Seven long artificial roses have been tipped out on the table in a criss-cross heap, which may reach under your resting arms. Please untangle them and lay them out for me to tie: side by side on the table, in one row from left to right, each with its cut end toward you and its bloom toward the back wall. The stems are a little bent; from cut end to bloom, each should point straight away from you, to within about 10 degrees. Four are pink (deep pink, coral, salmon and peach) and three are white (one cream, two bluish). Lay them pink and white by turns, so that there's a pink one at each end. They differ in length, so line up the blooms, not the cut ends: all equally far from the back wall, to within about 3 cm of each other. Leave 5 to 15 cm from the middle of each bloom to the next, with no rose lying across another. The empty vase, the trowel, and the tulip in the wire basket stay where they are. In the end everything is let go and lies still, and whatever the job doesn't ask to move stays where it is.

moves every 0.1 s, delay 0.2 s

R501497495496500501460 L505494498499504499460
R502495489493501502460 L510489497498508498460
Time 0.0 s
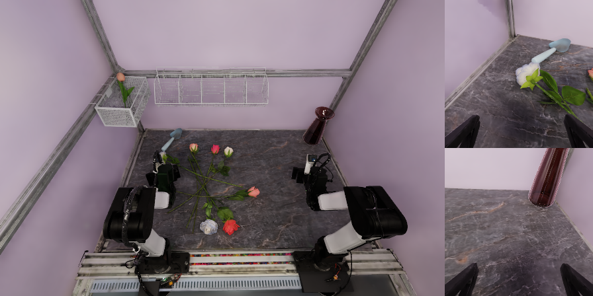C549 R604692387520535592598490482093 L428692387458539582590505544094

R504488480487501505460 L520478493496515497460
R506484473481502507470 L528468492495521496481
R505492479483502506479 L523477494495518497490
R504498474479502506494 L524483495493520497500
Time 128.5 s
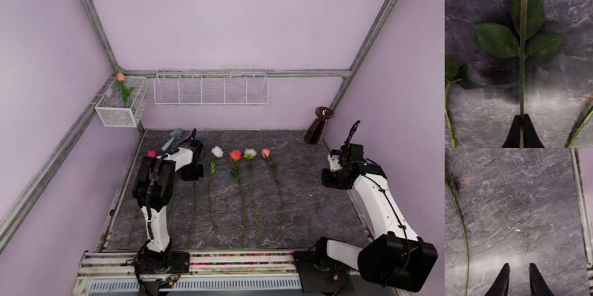C549 R611673355508591540598499481024 L467711381496599512599502512003

L502514495
L502513494
L502511495
L502509495
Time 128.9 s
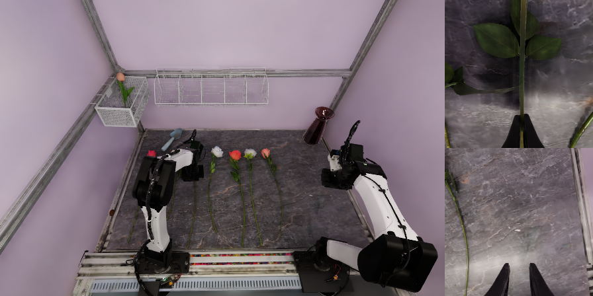C549 R611673355508591540598499481024 L467712382496599514599502512003

L502508495
L501508494
L501508494
L501507495
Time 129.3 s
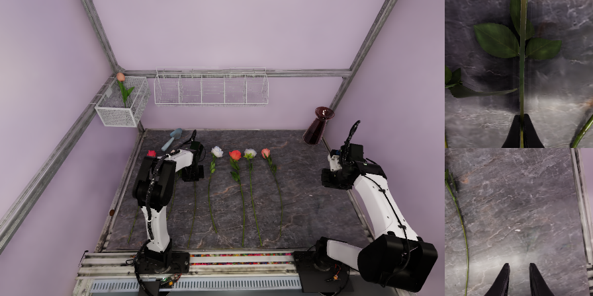C549 R611673355508591540598499481024 L468713382497599515599502512003

L501505496
L501504497
L500504497
L500503497
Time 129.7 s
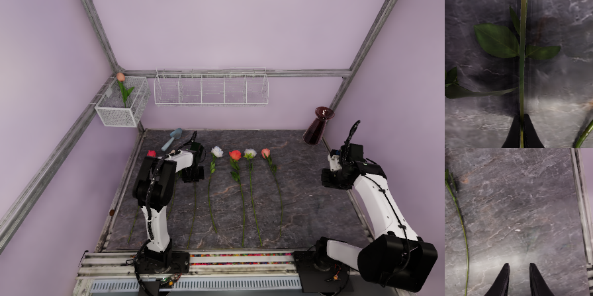C549 R611673355508591540598499481024 L468714381497599514599502511003

L500502497
L500501498
L500501498
hold
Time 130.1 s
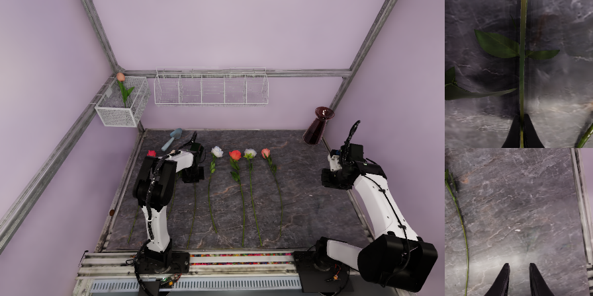C549 R611673355508591540598499481024 L468715381497599514599502511003

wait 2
L500500499500500500522
L500500499500500500521
L500500500500500500513
L500498501
L500498502
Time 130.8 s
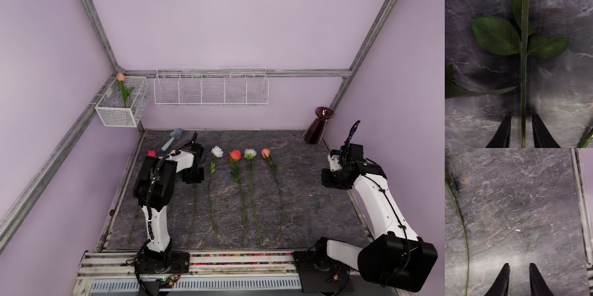C549 R611673355508591540598499481024 L468715380496599513599503510024

L500498502
L500487501
L501476501
L498456498
L497435499503500499500
L487423495506500498500
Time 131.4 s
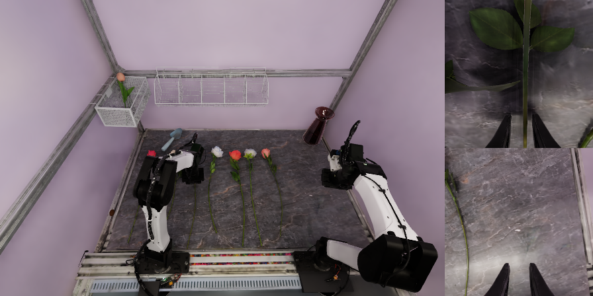C549 R611673355508591540598499481024 L467714378495600508599504510024

L476420489507499498500
L463430479505499499500
L453440473
L451446472
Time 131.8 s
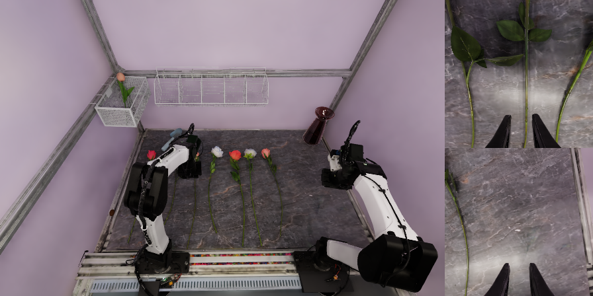C549 R611673355508591540598499481024 L463694375497599513600502509024

L452448471
L454447472503502499500
L455445472504502499500
L470457481504503499500
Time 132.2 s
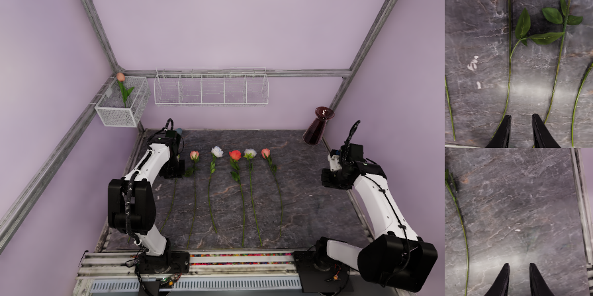C549 R611673355508591540598499481024 L447682366496599510599503512024

L486471489504503500500
L498483495503503500500
L501487499504502499500
L500487502505501499500
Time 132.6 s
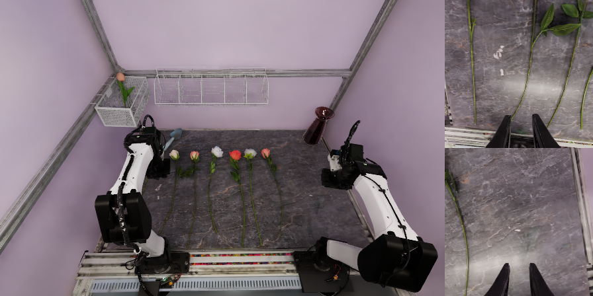C549 R611673355508591540598499481024 L439674361497599509599502511024

L500486503505500499500
L499487504505500500500
L500488503505500500500
L500493502503500500500
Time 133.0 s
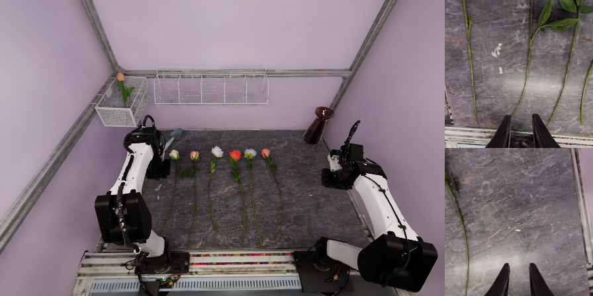C549 R611673355508591540598499481024 L439673361498599511600501510024

L499498501
hold
hold
hold
